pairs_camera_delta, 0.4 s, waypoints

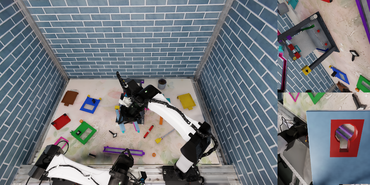R -85 148 675, -60 65 47, 72 18 67, 23. L -64 296 647, 10 -27 96, -49 82 28, 36. Camera 875, -2 -63 -78

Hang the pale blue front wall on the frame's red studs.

R: position x=-35 y=+38 z=+10 rotation rx=-9.5 ry=+1.7 rz=-0.3 grip=-23 | L: position x=+1 y=-3 z=-2 rotation rx=+3.8 ry=-1.3 rz=+4.5 grip=-1
